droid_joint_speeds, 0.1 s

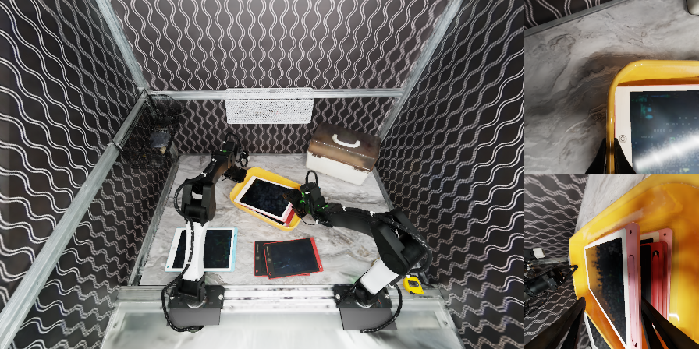R joints 32 94 49 6 -3 75, 366 -61 96, 61 45 -65, -37 -55 -74, 71. L joints -12 135 117 -55 13 16, 510 167 67, 23 -27 -94, -50 -86 12, 9. Camera -133 59 897, 63 0 -77, 0 -100 -1

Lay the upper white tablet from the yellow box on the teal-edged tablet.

[-0.17, 0.33, -0.12, 0.45, -0.28, 0.10, 0.25, 0.03, -0.02, -0.03, 0.01, 0.02, -0.01, 1.00]
